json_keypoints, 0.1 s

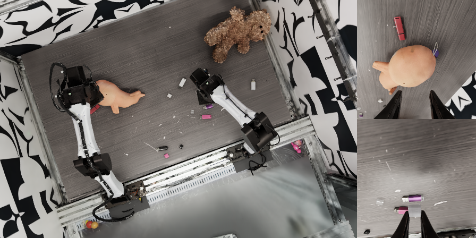R 273 -205 70, -9 -3 -100, -14 -99 4, 14. L 457 241 153, 16 -7 -98, 97 22 14, 41. Camera 172 -28 1389, 5 -1 -100, -34 -94 0
{"right": {"points": [283.8, -201.2, 189.2, 275.4, -187.7, 69.0, 270.7, -221.8, 70.4]}, "left": {"points": [438.0, 250.0, 271.4, 486.2, 247.9, 157.4, 427.5, 234.3, 149.0]}}

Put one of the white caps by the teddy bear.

{"right": {"points": [279.2, -251.3, 197.5, 279.9, -239.6, 77.3, 267.1, -263.6, 77.9]}, "left": {"points": [427.6, 188.0, 295.9, 475.9, 181.0, 182.0, 415.6, 174.5, 173.4]}}
